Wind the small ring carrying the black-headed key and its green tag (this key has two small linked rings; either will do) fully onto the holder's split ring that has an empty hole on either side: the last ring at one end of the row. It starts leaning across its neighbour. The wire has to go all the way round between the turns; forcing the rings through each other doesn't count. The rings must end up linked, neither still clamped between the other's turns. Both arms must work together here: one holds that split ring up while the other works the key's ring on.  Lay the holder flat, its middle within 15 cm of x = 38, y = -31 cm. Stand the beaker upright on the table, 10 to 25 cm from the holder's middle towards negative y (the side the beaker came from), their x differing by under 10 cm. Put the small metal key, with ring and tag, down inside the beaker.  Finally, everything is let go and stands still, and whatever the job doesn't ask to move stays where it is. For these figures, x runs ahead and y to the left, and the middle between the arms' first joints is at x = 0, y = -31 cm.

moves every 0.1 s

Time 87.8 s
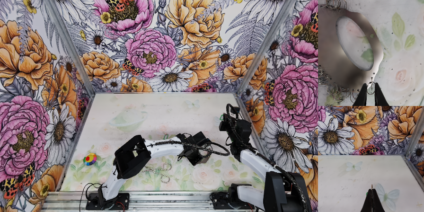C549 R593675387500523597600501500002 L552712338542590506547484413013

L497504495494501503500
L497503495495501503500
L498502495495501502500
L499502495496501502500
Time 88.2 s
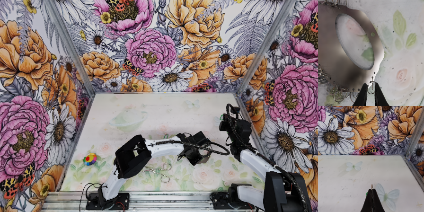C549 R593675387500523597600501500002 L552712337542591505547484413013

L499502495496501502500
L499502496496501502500
L499502496496501502500
L499502496496501502500
L499502496496501502500
L500502496496501502500
L499502496496501501500
L498502497497500501500
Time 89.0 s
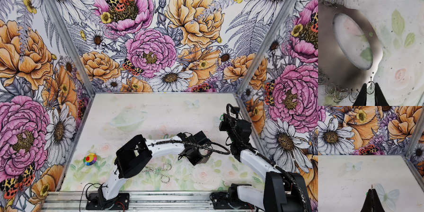C549 R593675387500523597600501500002 L552712337541591504547482413013

L498502497
L498502498
L498502498
L498502498
L498502498
L498502498
L498502498
L498502498
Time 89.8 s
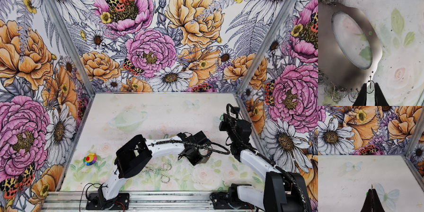C549 R593675387500523597600501500002 L552712337541591503547482413013

L499502499
L499502499
hold
L501504500499500501495
L502507500499500501494
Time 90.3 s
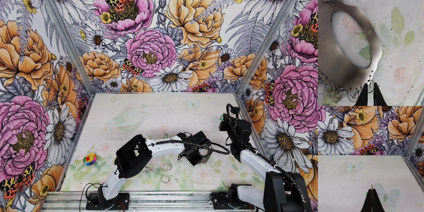C549 R593675387500523597600501500002 L552712336540591502547481414007

L503509501
L504508501
L506507501
L506503502
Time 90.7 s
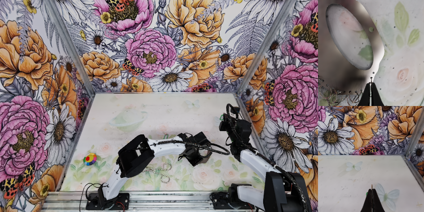C549 R593675387500523597600501500002 L552715336539592501547481414004

L505503501
L503503501
L503503501
L503503500
L503503500
L503503500
L503503500
L503503500
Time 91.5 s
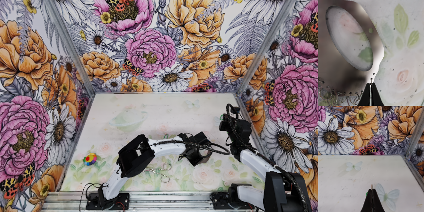C549 R593675387500523597600501500002 L553715337540592501547481414004

L502503500
L501503500
L500502499
L499502499
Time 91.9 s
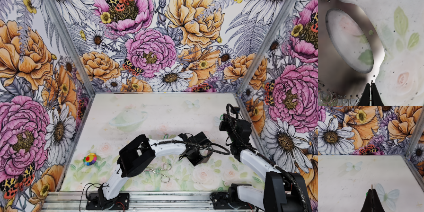C549 R593675387500523597600501500002 L554715337541591502546481413004

L498501498
L498501498
L498501498
L498501498
L498501498
L498501498
L498501498
L498501499
L498501499
L498501499
L498501499
L498501499
L498501499
L498500498500500500506
L497498499500500500506
L497498499
L499498500
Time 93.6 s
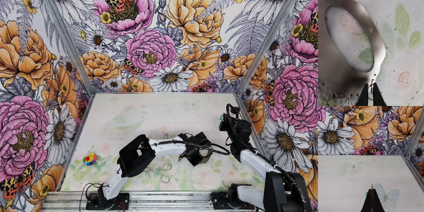C549 R593675387500523597600501500002 L553716337540592501547481414008

L500497500
L500497500
L500497500
L500497500
L500497500
L501496500
L501496500
L501496501
L501496501
L502495501
L502495501
L502495501
L502495501
L502494501
L502494501
L502494501
L502494501
L502494501
L503494501
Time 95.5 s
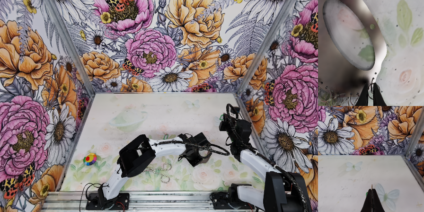C549 R593675387500523597600501500002 L552717336539592501547481414008

L503494501
L503494502
L503494502
L503493502
L503493501
L503493501
L502496501501500499500
L500499500500500500500
hold
L500499500500500500495
L500499500500500500495
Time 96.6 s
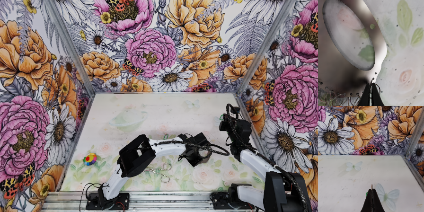C549 R593675387500523597600501500002 L552717336539592501547481414003

hold
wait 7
L498495501
L495491502500500501500
L488489505499500503500
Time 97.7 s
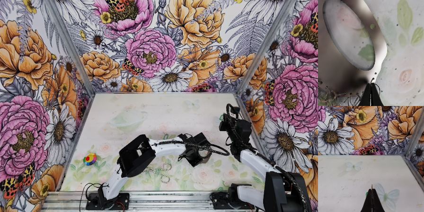C549 R593675387500523597600501500002 L551717336538593500547481414003

L482486508499500505500
L476485514499500507500
L473484518500501508500
L472484522500501510500
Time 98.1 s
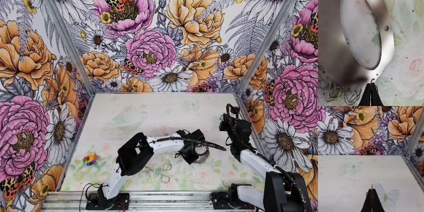C549 R593675387500523597600501500002 L544716339529596497550482415003

L471485524500502512500
L470489527500502515500
L468497528498502517500
L466508527497503521500
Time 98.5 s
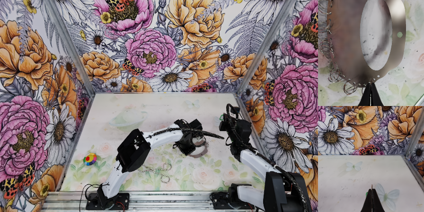C549 R593675387500523597600501500002 L538709348520598497551487415003

L464515525495503523500
L467515523495503523500
L469513520495502521500
L474510513496502517500
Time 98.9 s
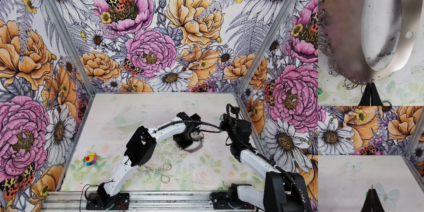C549 R593675387500523597600501500002 L533712356504600495552493415003

L476510510496502516500
L478509509497502514500
L482510509497502513500
L481511509497501512500
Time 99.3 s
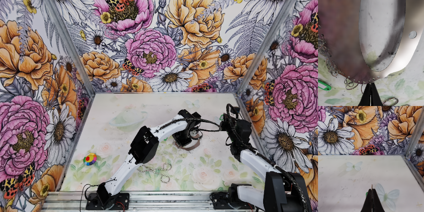C549 R593675387500523597600501500002 L530713359495600493551497414003

L483511508497501511500
L484511507497500510500
L484511507497500510500
L485512507497500510500
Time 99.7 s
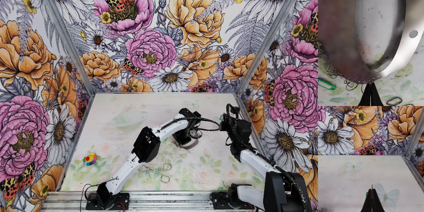C549 R593675387500523597600501500001 L529714361490599492551498414003

L485511507498501509500
L485510504498501508500
L486508502498501507500
L488507501498500506500
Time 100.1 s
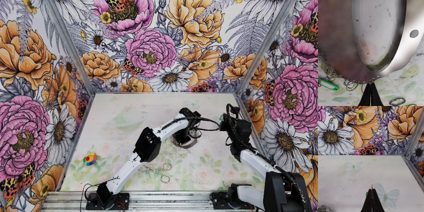C549 R593675387500523597600501500001 L528715362487599492551500414003

L490508502498500505500
L490508502498500505500
L490508502498500505500
L490508502498500505500
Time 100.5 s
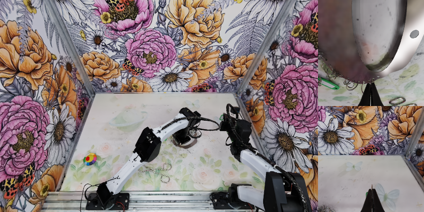C549 R593675387500523597600501500001 L528715362487599492551500414003

L490508502498500505500
L490509502498500505500
L490509501498500504500
L490509501498500504500
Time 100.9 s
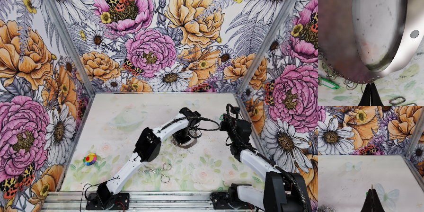C549 R593675387500523597600501500001 L528715362487599492551500414003

L490509501498500504500
L491507502499500504500
L491507502499500504500
L491507502499500504500
L491507502499500504500
L491507502499500504500
L491507502499500504500
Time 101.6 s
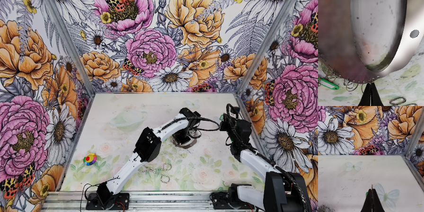C549 R593675387500523597600501500001 L528715362486599492551500414003

L492507502499500504500
L493507501498500503500
L495506499498500503500
L496504498
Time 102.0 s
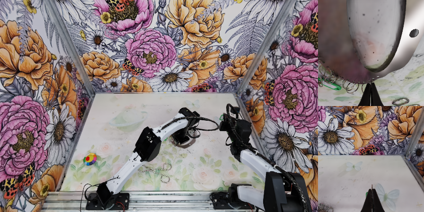C549 R593675387500523597600501500001 L526716363485598491551500414003

L497503498
L498502498
L498502498
L498502498
L498502498
L498502498
L498502498
L498502498
L498502498
L498502498
L498502498
L498502499
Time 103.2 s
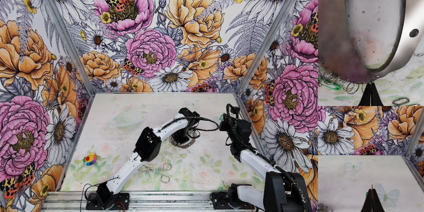C549 R593675387500523597600501500001 L526716363484598491551500414003

L499502499
hold
hold
L502499501
L502499501
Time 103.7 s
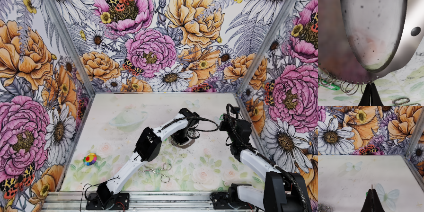C549 R593675387500523597600501500001 L525717362482598490551500414003

L502499501501501499509
L502499501501501499509
L502499501501500499506
L502499501
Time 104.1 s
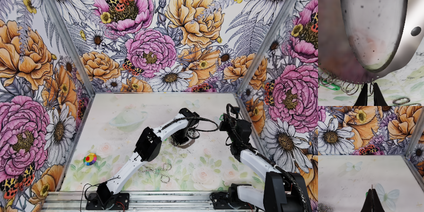C549 R593675387500523597600501500001 L525717363482598490551500414010

L502499501
L502500501
L502495501
L503490501502500497500
L503489501504500493500
L502487501506500489500
L503483501510500483500
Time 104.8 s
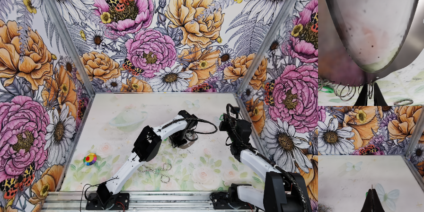C549 R593675387500523597600501500001 L522719360481598489551500414010

L511476507515500477500
R489502490498497500499 L515478511516500475500
R478504479496495500499 L520481513516501475500
R469507470494493500499 L520485512514501476500
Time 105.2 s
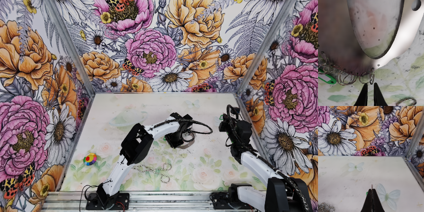C549 R589672384497521598600501503001 L520717359495600499551502414010

R475513476493495500499 L519487510511501480500
R479523475490496499499 L518485510510501480500
R480530471488496499499 L517483509511501480500
R475530464488494499499 L514482507511501479500
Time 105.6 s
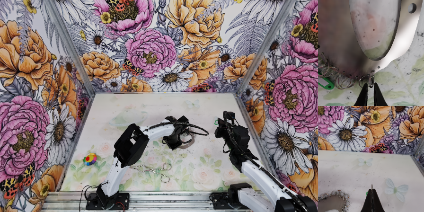C549 R581673376490524597599500511001 L519718359506600505551501414010

R483523473490496499499 L515480507510501482500
R483525474489496499499 L517479509511501480500
R480531473488495499499 L517481509512501479500
R474533466487493499499 L514482506512501479500
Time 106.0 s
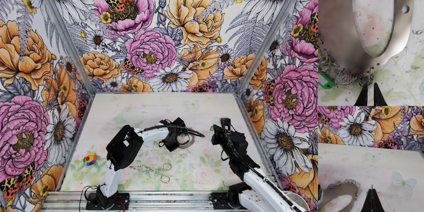C549 R573676367482528594598501519001 L518718358516598511552501414010

R483528475489496499499 L516480508510501482500
R484528477489496499499 L519478510511501480500
R480530476488495499499 L518479510512501479500
R473533470487493499499 L514481506512501479500
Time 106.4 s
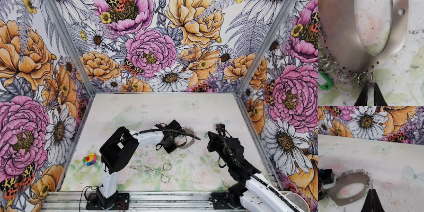C549 R564680360473534590596503527001 L518719358526595517552501415010

R482526477490495499499 L516479508510501481500
R483525480490496499499 L518477510511502480500
R480526481489496500499 L518478510512502479500
R470527476488493500499 L515479507513502479500
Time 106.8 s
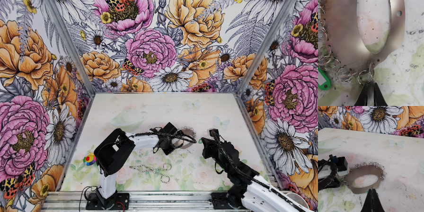C549 R555683353464538585593507536001 L518719358535591522552500415010

R479523482490496500499 L516478508511502481500
R481525484490497499499 L517477509512502480500
R478525485490496500499 L517476510513502478500
R474525483491494500499 L515477508513502478500
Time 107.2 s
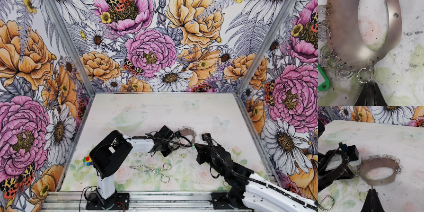C549 R547689347457545578589511543001 L518720358545585528552500415010

R471526485492494501499 L514478507514502476500
R471525488493494503499 L514479507516502474500
R475526495495496503499 L512479506517502472500
R480525500497498503499 L512480505517501472500
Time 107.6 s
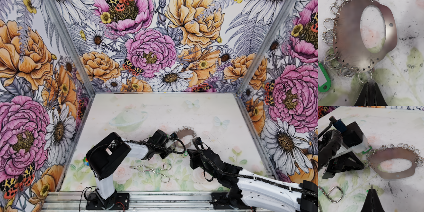C549 R538699344453552571587513548001 L518720358560571537552501415010

R487516501499499503499 L512480505513501478500
R489510503500499505499 L512481505512501479500
R490509505501499505499 L511482504511502479500
R492514505 L509482503511502479500
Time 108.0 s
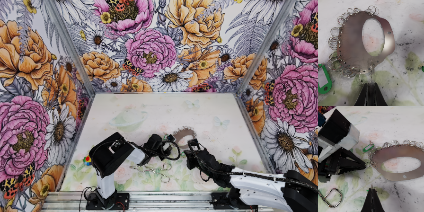C549 R535703345451552570586515548001 L518719358569558543552501415010

R494512503 L508482502509502483500
R495507503 L508483502506502488500
R495506503 L508483501505502491500
R497511502 L507483501504502492500
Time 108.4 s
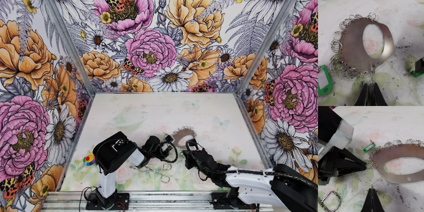C549 R534705346450550570586517549001 L518719359572553545552500415010

R498513502 L507484501504502492500
R499513501 L507485500503502493500
R499513501 L507485500503502493500
R500512499 L506485500503502493500
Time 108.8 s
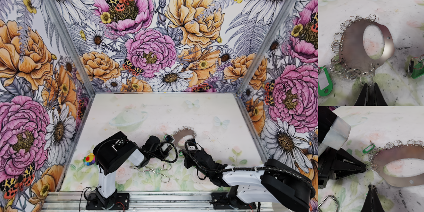C549 R533707348450549571586518548001 L518719359573552545553500415010

R501512498498499498499 L506485500503502493500
R503512496498499497499 L506485500503502493500
R503512496497499497499 L506485500504502493500
R504512496497499497499 L506485500504502493500
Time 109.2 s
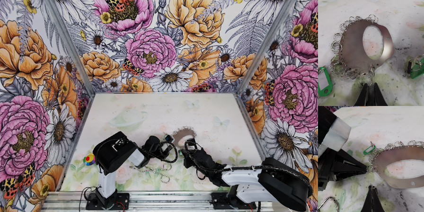C549 R532707348449548571585518549001 L519719359573551545552500415010

R504512496497499497499 L506486500504502494500
R504512496497499496499 L506487501503502495500
R503512495497499496499 L505488501503502495500
R503512495497499496499 L505488501503501495500
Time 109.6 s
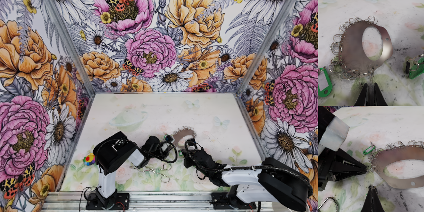C549 R532707348449548571585519549001 L519718359574551545552500415010

R503512495497499496499 L505488501503501495500
R503512495497499496499 L505488501503501495500
R503512495497499496499 L505488501503501495500
R503512496497499496499 L505488501503501495500
R504511496498499497499 L505488501503501495500
R504511496497499497499 L505489501503501496500
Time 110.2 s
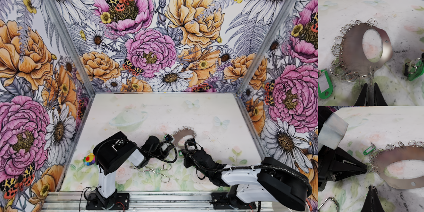C549 R532707349449548572585519549001 L519717359575549545552499415010

R504511495497499496499 L504492500502501497500
R504511495497499496499 L502494499
R504511496497499496499 L502496499
R504511495497499496499 L501496499
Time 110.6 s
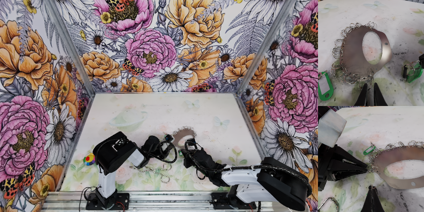C549 R532707348449548572585519549001 L520716359576547545552499414010

R504511495497499496499 L502496499
R504511495497499496499 L502496499
R504511495497499496499 L502496499
R504511495497499496499 L502496500
R504511496497499496499 L501496500
R505511496497499496499 L502496500
R504510496498500496499 L501496499
R504510496498499496499 L501496500
R505510496498500496499 L501496500
R505511497497500496499 L501496500
R505511496497500496499 L501496500
R505510497497500496499 L501496500
R504510496497499496499 L501496500
R504510496497499496499 L501496500
R504510496497499496499 L501497500
R504510496498499496499 L501497500
R504510496498499496499 L501497500
R504511496497499496499 L501497500
R504510496497500496499 L501497500
R504510496497500496499 L501497500
R504510496497500496499 L501497500
R505510497497500496499 L501497500
R505510497497500496499 L501498500
R505510497497500497499
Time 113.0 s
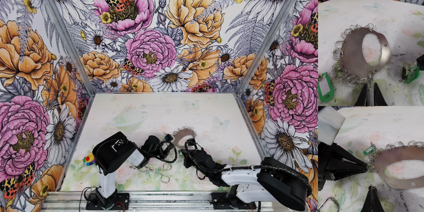C549 R532707348449548572585519549001 L520715359576547545551499414010

R504510496497500496499
R504510496497500496499
R504510496497500496499
R505510497497500497499
R505510497497500497499
R505510497497500496499
R504510496497500496499
R505502495497500496499
R506494494497500497499
R506487494498500497499
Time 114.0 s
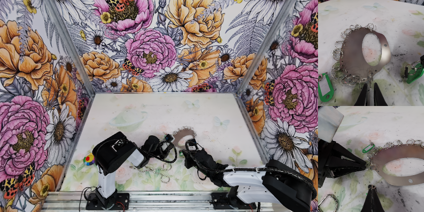C549 R534707347450550571586518548001 L520715359576547545551499414010

R503481495
R501478495
R500474494
R500473493503500504499
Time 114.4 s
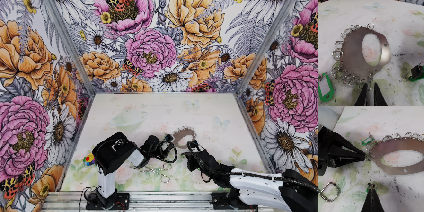C549 R537706343451556567586515550001 L520715359576547545551499414010

R500473494504501505499
R500475497504503505499
R501478498504503505499
R501480500505504506499
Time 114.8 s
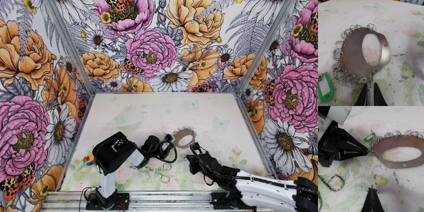C549 R539704339451557566585514551001 L520715359576547545551499414010

R500479501505504507499
R500480500505504507499
R502483500505504506499
R501483501505504506499
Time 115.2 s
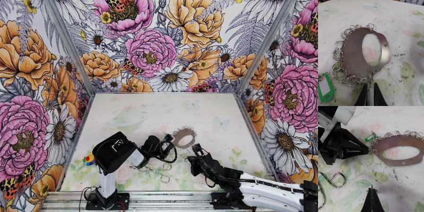C549 R540703336451556567585514551001 L520715359576547545551499414010

R499484504504504506499
R498483506504503506499
R497483507504503507499
R495481507505503507499
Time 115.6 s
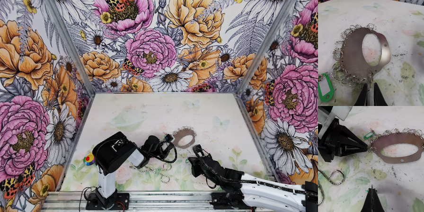C549 R541704336452557566585513550001 L520715359576547545551499414010

R494481507505502508499
R494480507505503508499
R495480508505503508499
R494480507505503508499
R495480508505503508499
R494480508505503508499
R494480508505503508499
R494480508505502508499
R494480508505503508499
R494480507506502508499
R494480507505502508499
R494480508505503508499
R494480508505503508499
R493480507506502508499
R494480508506503508499
R494480508505503508499
R494479508506503508499
R494479508506503508499
R494479508505503508499
R494479508505502508499
R493479508505502508499
R491482512506502508499
R488484515505502508499
R485486519506502509499
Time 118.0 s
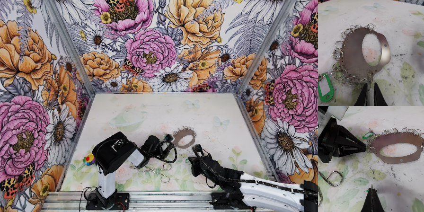C549 R541705337453558567586513549001 L520715359576547545551499414010

R483486520506501509499
R482484520507500510499
R483485518507500510499
R484487516506499509499
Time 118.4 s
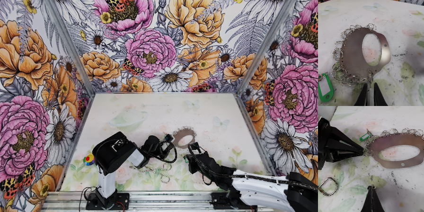C549 R539708341454558567587513548001 L520715359576547545551499414010

R484489515506499508499
R485488517506499508499
R483483519507500510499
R482481520508500511499
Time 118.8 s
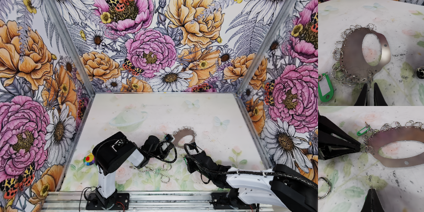C549 R538713343455561566587513548001 L520715359576547545551499414010

R481480520509500511499
R482477518509500511499
R483476517509500510499
R483476517509500510499
